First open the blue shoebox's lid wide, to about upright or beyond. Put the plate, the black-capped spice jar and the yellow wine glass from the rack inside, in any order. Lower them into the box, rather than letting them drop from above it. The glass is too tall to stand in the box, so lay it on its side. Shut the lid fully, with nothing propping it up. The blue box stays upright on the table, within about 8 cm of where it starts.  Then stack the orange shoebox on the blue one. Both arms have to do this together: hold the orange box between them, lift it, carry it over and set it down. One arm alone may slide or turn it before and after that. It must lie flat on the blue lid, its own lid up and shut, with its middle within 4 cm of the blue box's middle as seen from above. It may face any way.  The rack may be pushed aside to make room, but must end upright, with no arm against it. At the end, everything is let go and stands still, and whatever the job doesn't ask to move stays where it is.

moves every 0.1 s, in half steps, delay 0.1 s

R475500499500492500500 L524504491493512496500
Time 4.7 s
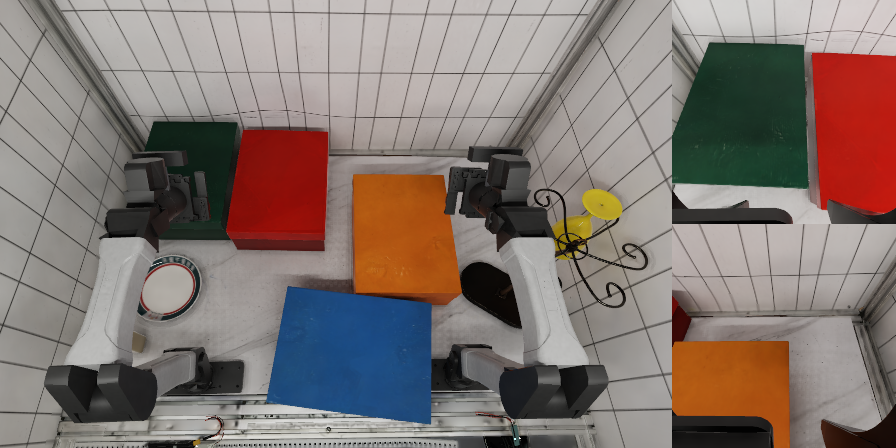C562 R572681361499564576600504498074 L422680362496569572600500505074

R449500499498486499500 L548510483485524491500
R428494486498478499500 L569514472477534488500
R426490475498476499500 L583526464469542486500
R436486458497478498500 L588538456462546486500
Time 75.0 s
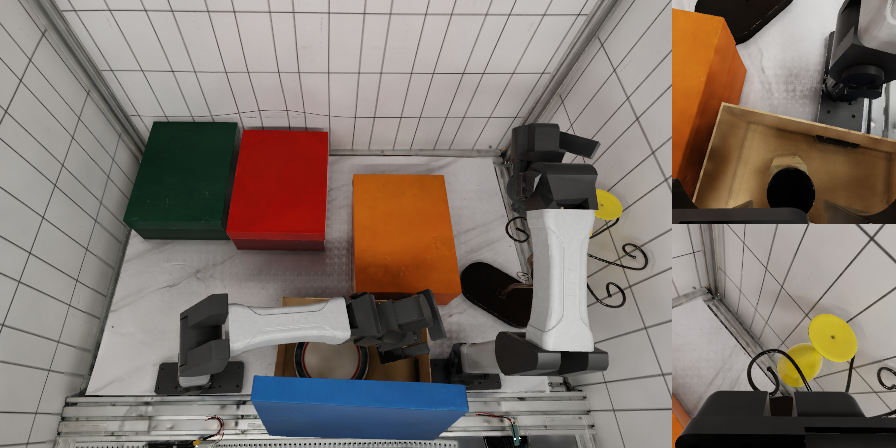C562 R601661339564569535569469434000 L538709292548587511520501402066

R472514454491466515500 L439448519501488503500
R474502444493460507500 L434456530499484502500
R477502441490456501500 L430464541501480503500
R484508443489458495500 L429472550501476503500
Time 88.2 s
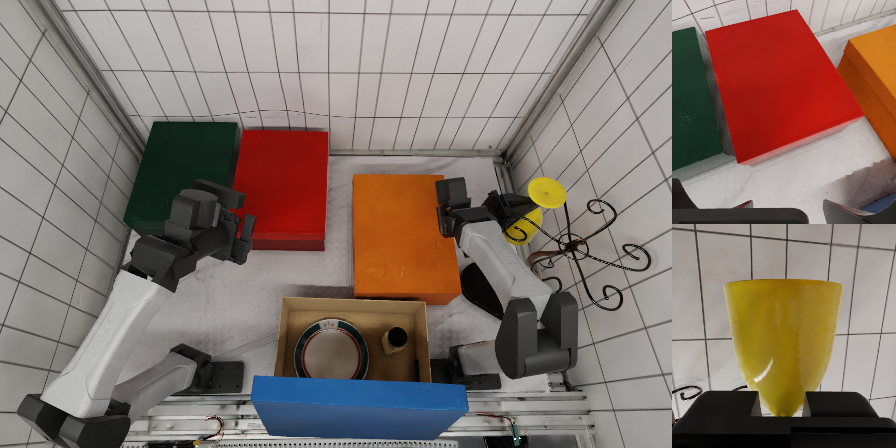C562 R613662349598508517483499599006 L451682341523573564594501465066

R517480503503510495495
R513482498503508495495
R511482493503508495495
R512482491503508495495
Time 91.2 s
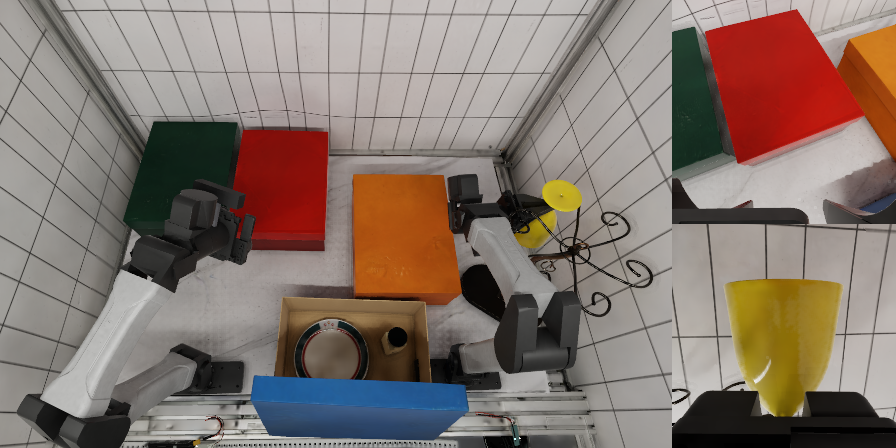C562 R617660347599506510490498599006 L451682341523573564594501465066

R502494520503502499495
R504494521
R506496520504504500495
R512498515503506502495
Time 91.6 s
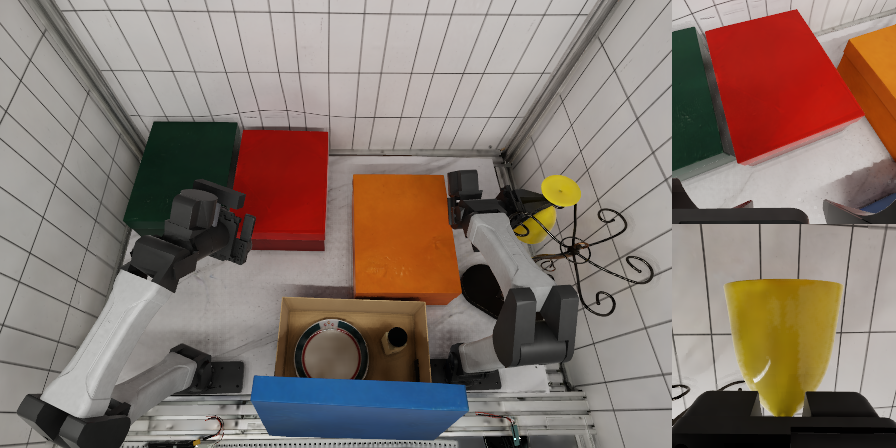C562 R618659349599505509491498600006 L451682341523573564594501465066

R518500509502508501495
R520502498501508503495
R520504491499508502495
R520504487499508502495
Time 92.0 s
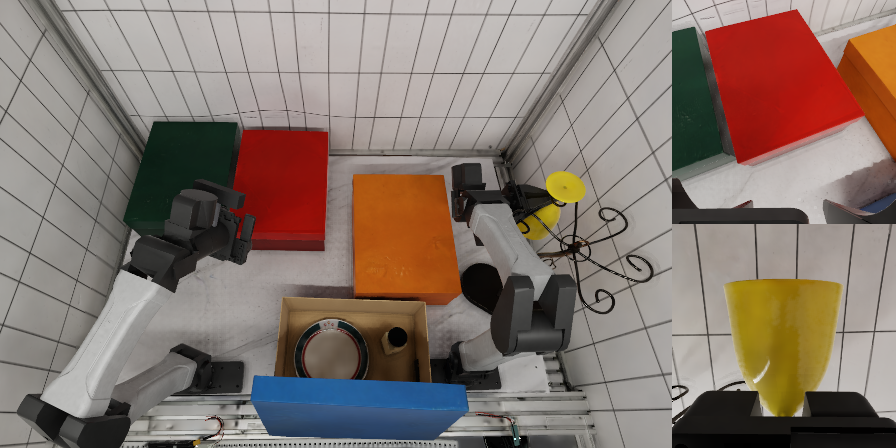C562 R620659350600505505496496600006 L451682341523573564594501465066

R524504484499510502495
R527504483499512502495
R526504485501512503495
R525504487500512500495
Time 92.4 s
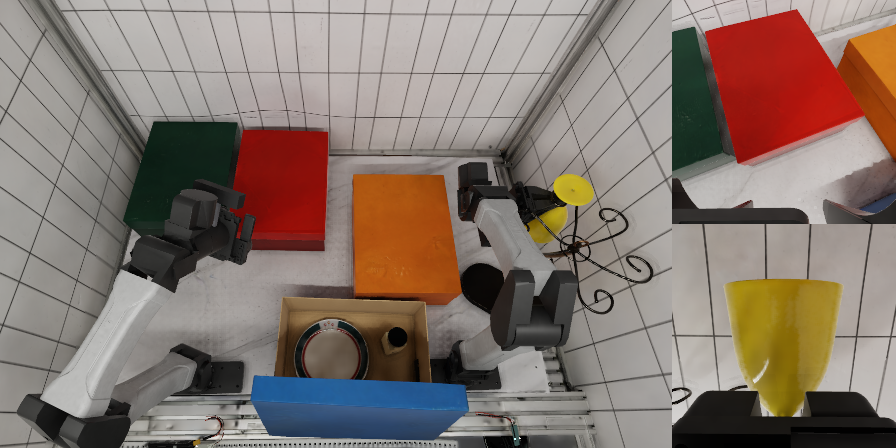C562 R624659348600505499501497600006 L451682341523573564594501465066

R524504484500512500495
R521504480499510502495
R517504476499510502495
R510502480500506500495
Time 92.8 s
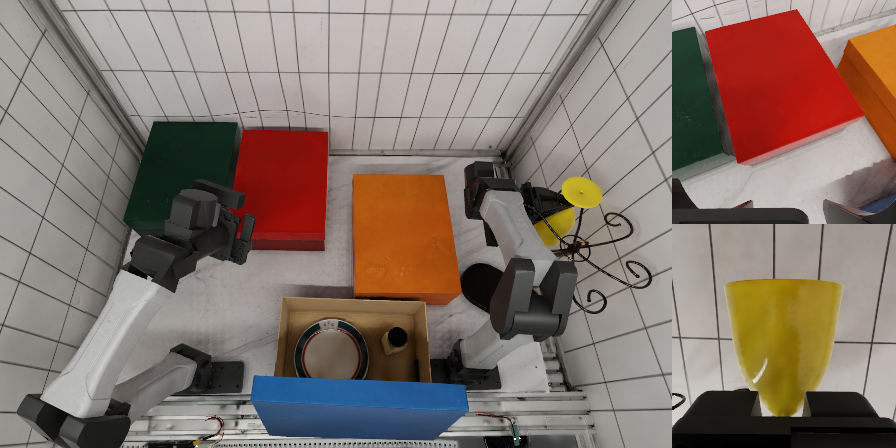C562 R628659346600505494507497600006 L451682341523573564594501465066

R507504481502506501495
R504504479
R504502479
R502504478
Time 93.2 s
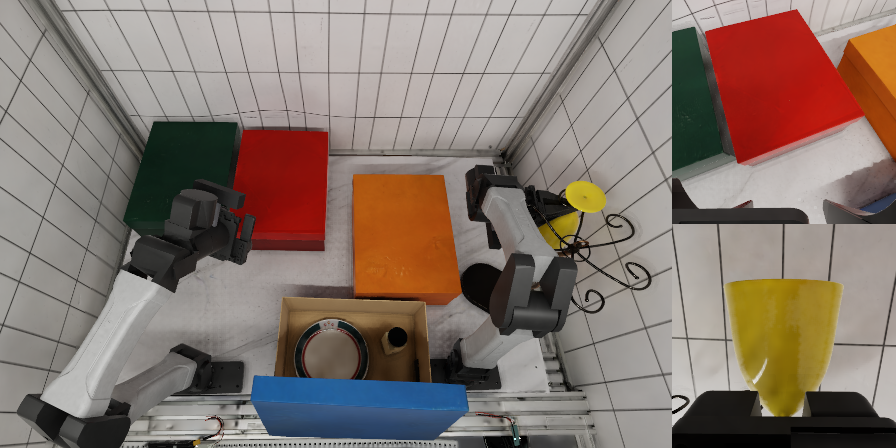C562 R628659344600505492508497600006 L451682341523573564594501465066

R502504478501502503495
R504506479
R503506483
R503506483
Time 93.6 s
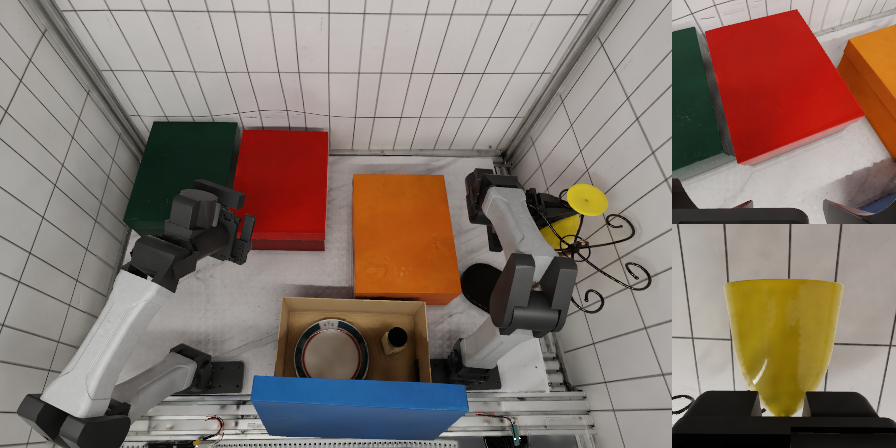C562 R628660343600505491509498600006 L451682341523573564594501465066

R502504485
R502502485
R502500485
R501500484
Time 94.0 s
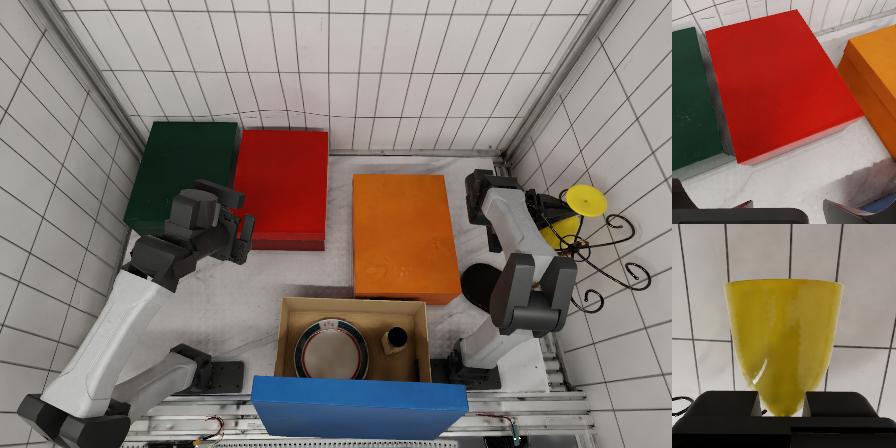C562 R628660342600505491509498600006 L451682341523573564594501465066

R501500487
R502502492
R501502494
R501500494
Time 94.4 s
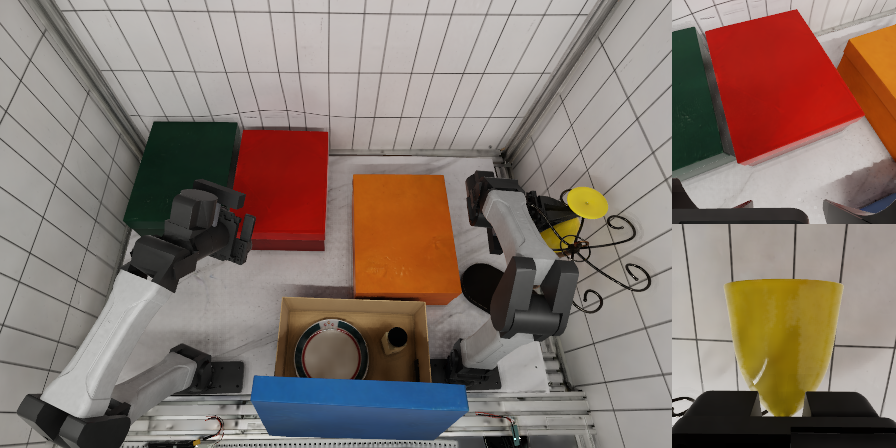C562 R628660341599505491509498600006 L451682341523573564594501465066

R502500497
hold
hold
hold
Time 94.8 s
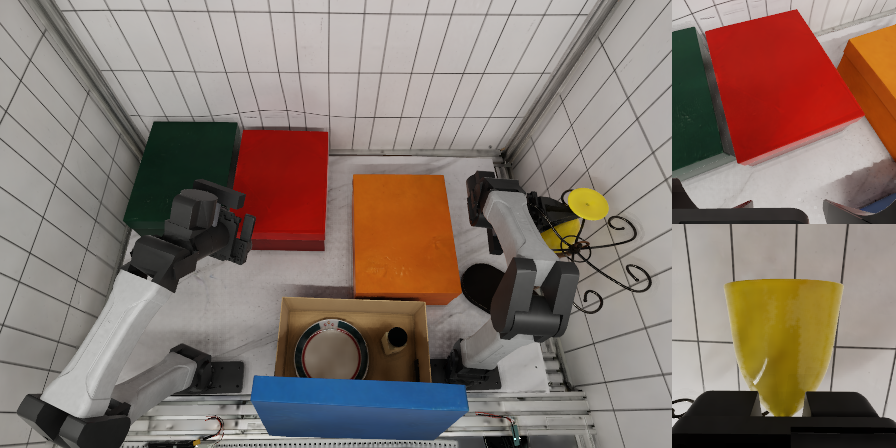C562 R629660341599506491509497600006 L451682341523573564594501465066

hold
hold
hold
R493502496
R487506490501498498495
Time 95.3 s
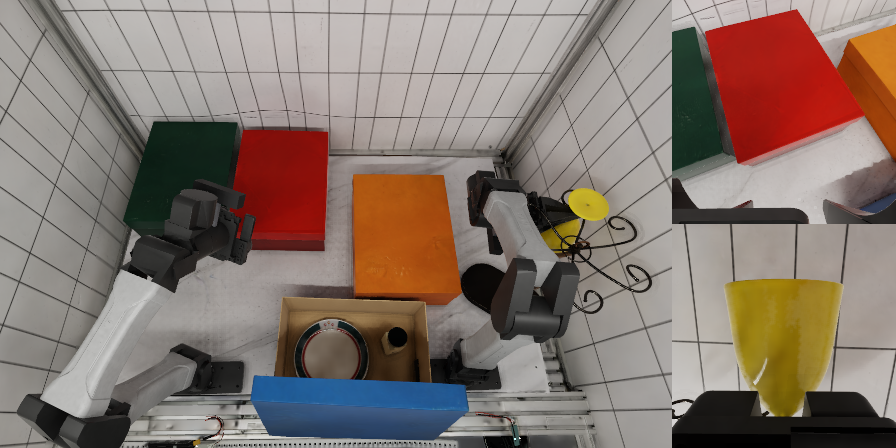C562 R629660340599506491509496599006 L451682341523573564594501465066

R482508484503494499495
R477512484503492499495
R474508482502490501495
R473504486502490501495
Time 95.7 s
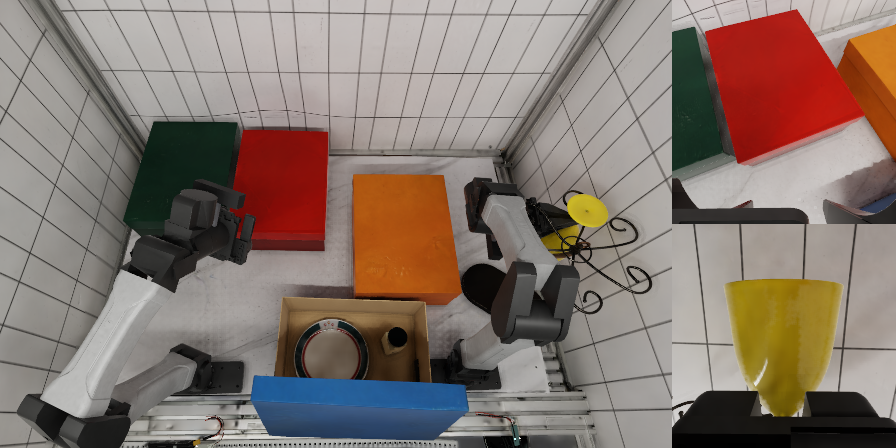C562 R627661337600506493508496600006 L451682341523573564594501465066

R471506494500488500495
R469504497500486500495
R464504501498484499495
R461504506498482499495
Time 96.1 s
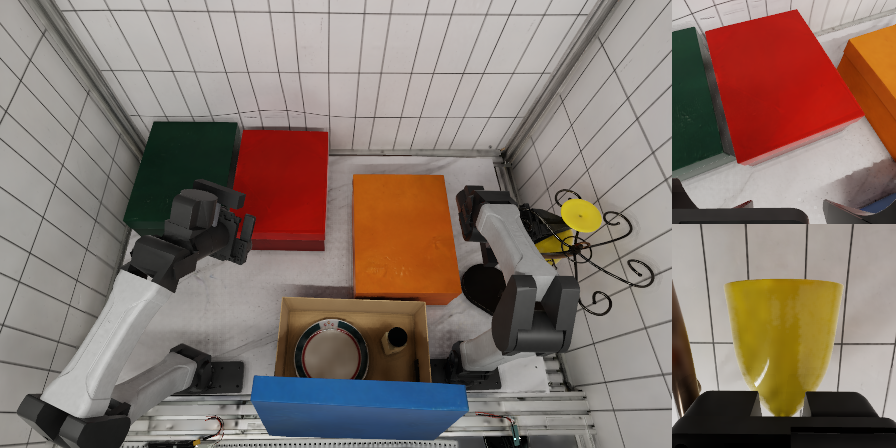C562 R622661335600507500500495600006 L451682341523573564594501465066

R470504510498486499495
R472504511496486500495
R475506510496488500495
R473506509496486500495
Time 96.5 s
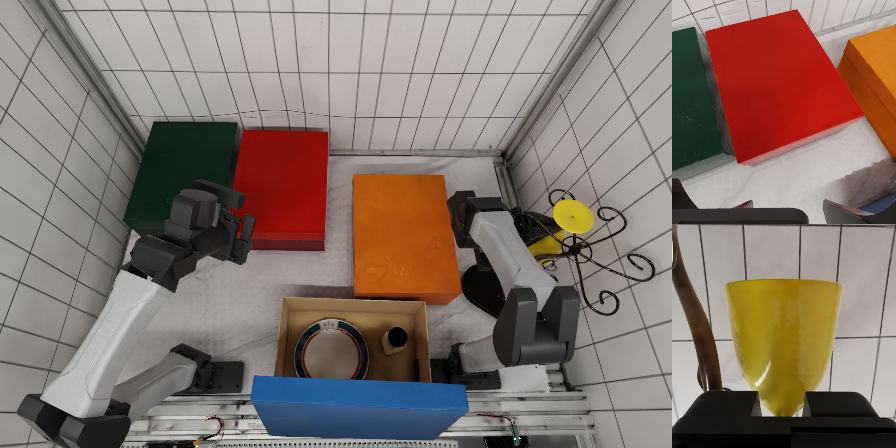C562 R619660334600507506495496600006 L451682341523573564594501465066

R479508511496490500495
R481508512496490500495
R480510513496490500495
R475510513497488498495
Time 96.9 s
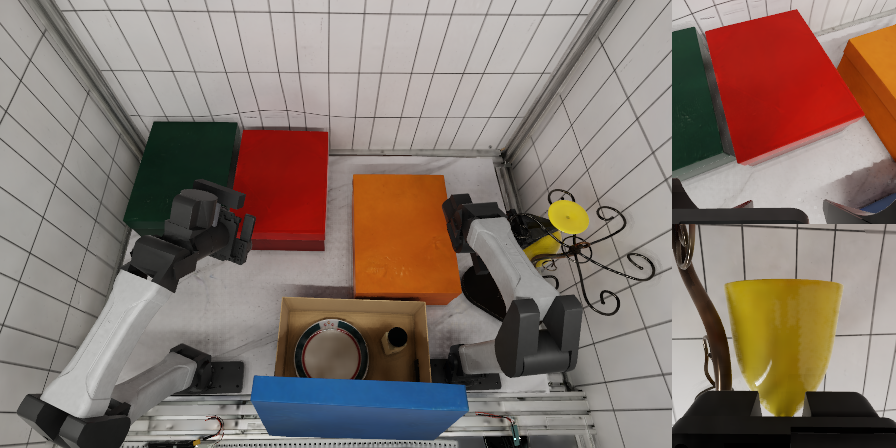C562 R617660334599507510490497599006 L451682341523573564594501465066

R475508513498488499495
R481508512498490499495
R487506513498494499495
R490506513
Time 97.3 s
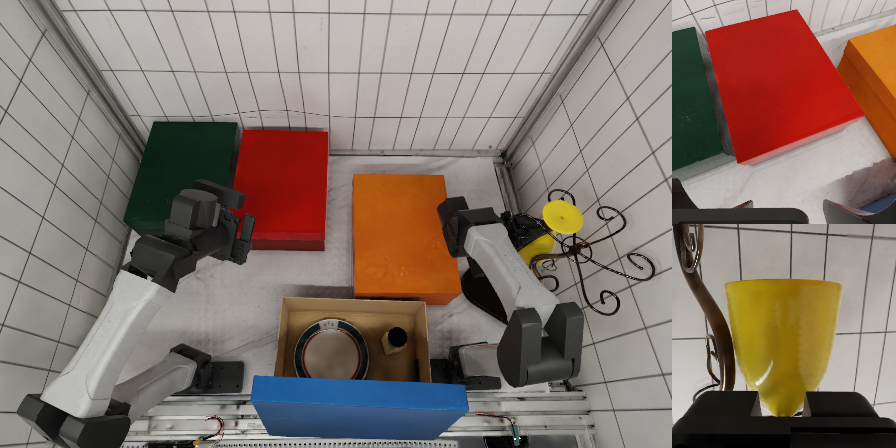C562 R615660334599507514486497599006 L451682341523573564594501465066

R492508514
R492508514
R492508514
R493508512
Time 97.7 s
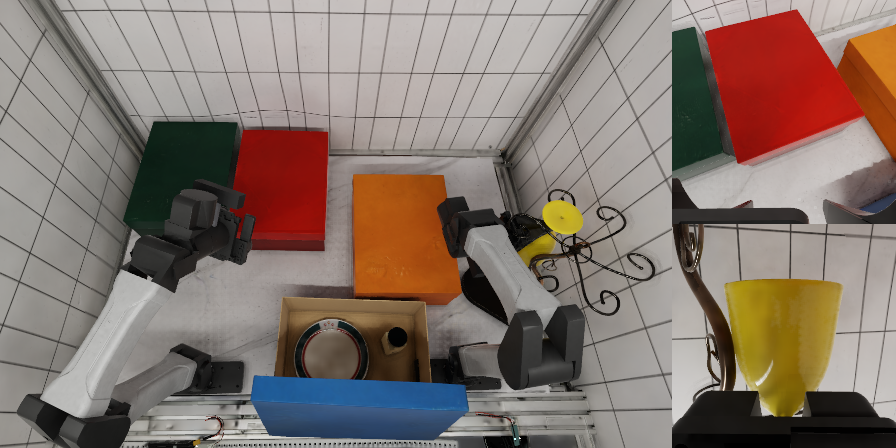C562 R614660335599507515486496599006 L451682341523573564594501465066

R495508511
R498506508
R500502504
R499500502
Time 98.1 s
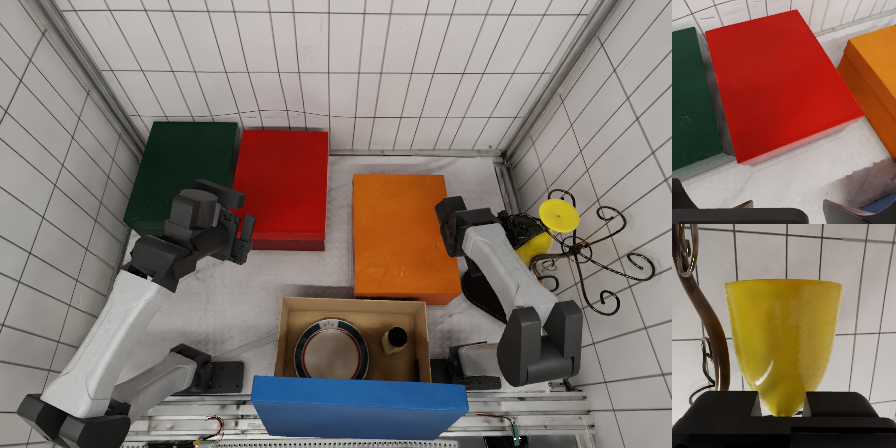C562 R614661336599507515485497599006 L451682341523573564594501465066

hold
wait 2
R495502497498498499495
R489506495
R489506495498496499495
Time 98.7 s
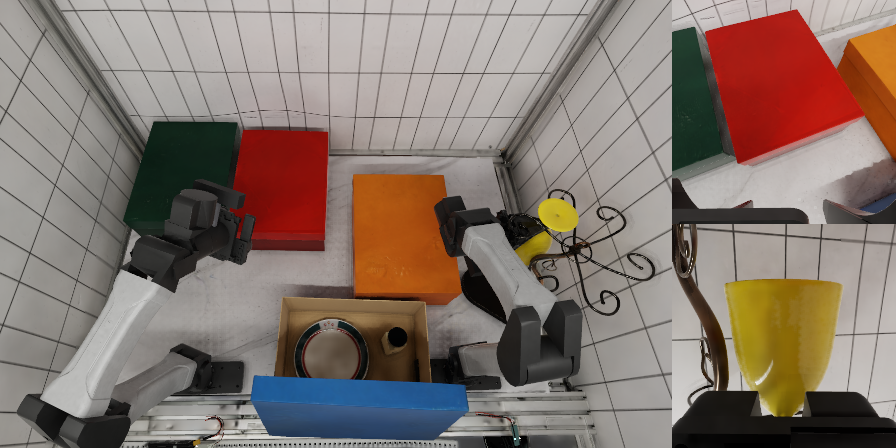C562 R613662336598507516484498599006 L451682341523573564594501465066

R488502493500496500495
R488496488502494501495
R486498489502492501495
R490498489503494502495
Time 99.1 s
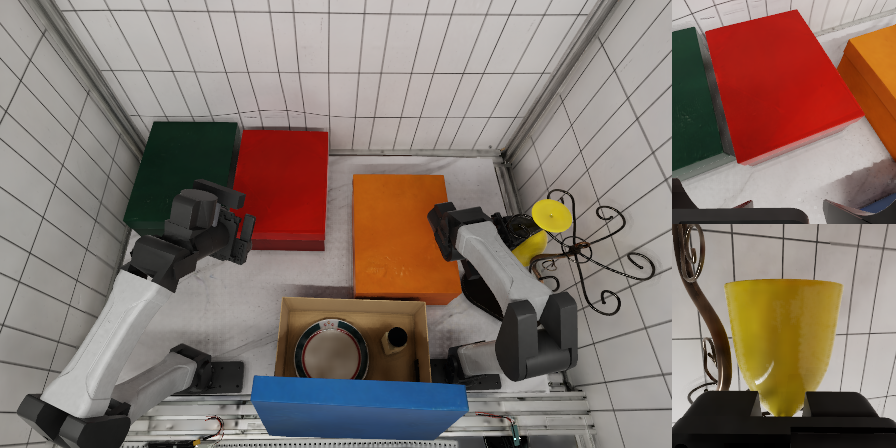C562 R610663336598506520480500598006 L451682341523573564594501465066

R497496489
R503496488
R505496489
R504494490
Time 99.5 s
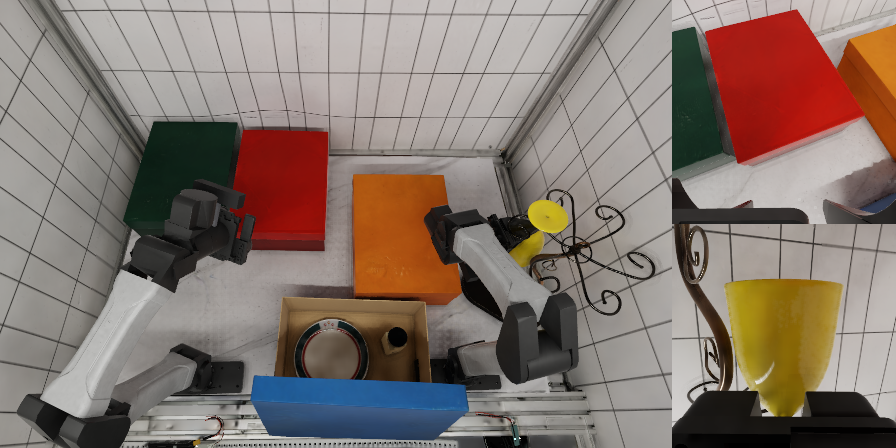C562 R610663336598506521478500598007 L451682341523573564594501465066

R504494490
R504496493
R502500497
hold
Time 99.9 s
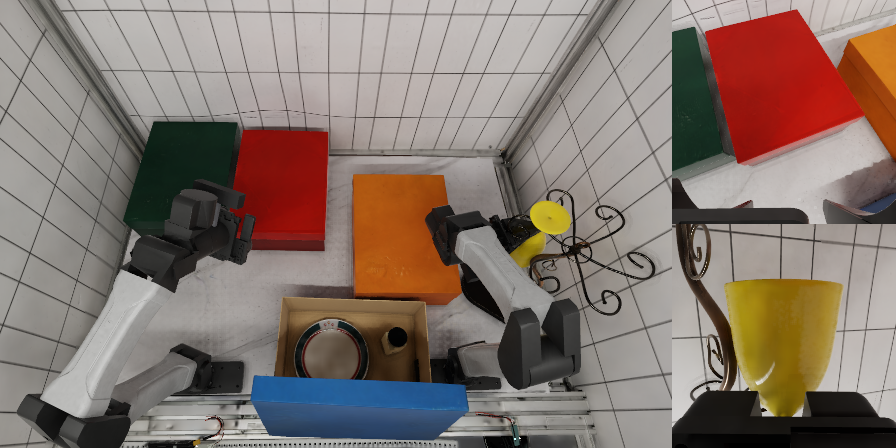C562 R610661335597506522478497598007 L451682341523573564594501465066

R502506501
R502504501
R502504501
hold
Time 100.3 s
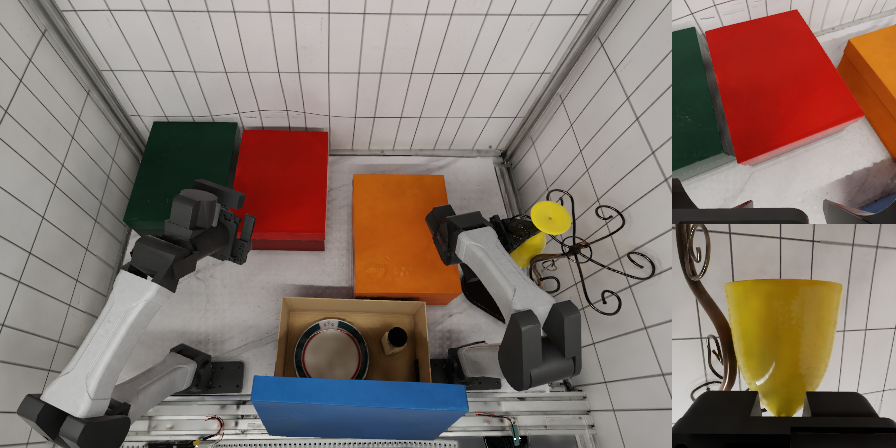C562 R610662335597507522478498598007 L451682341523573564594501465066

hold
hold
hold
hold
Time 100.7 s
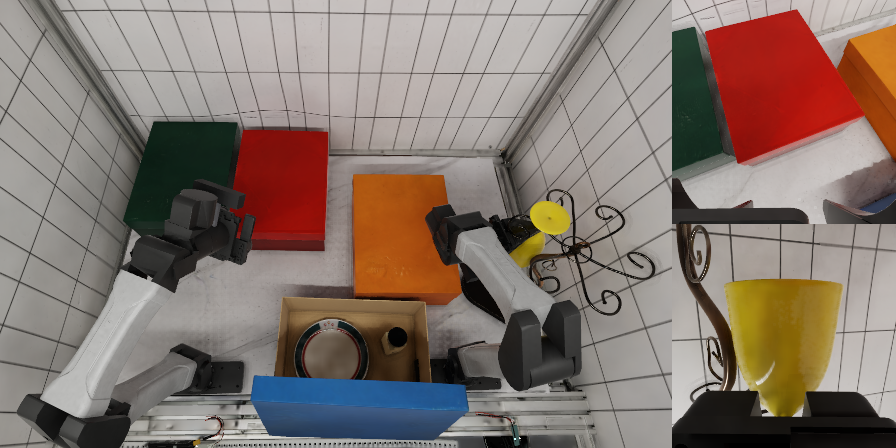C562 R610662335597507522478498598007 L451682341523573564594501465066

R489496510500496500495
R479494522500492500495
R469492535500490500495
R460492546500488500495
R455494557500488500495
R453496558500488500495
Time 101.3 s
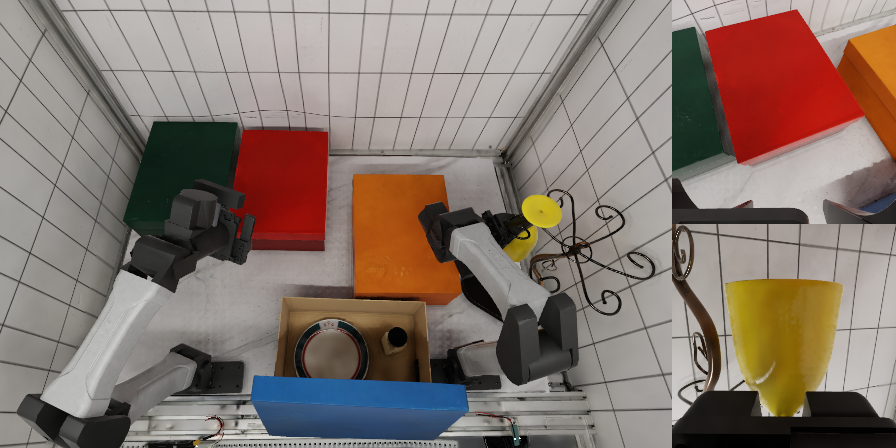C562 R604662342596507528472499596007 L451682341523573564594501465066

R452496562502488501495
R449494567502490501495
R452488574503492499495
R453486577501492498495
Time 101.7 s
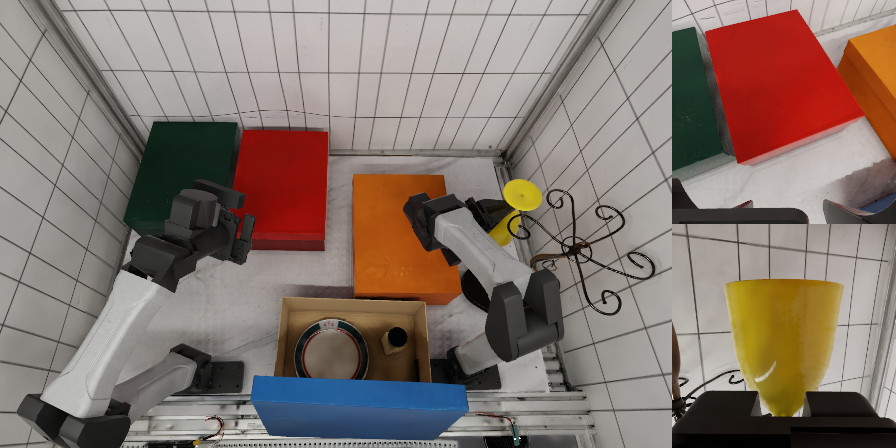C562 R598661351594507533467498594007 L451682341523573564594501465066

R446490565503490507495
R436494554507488516495
R428508529508486529495
R430522504511486540495
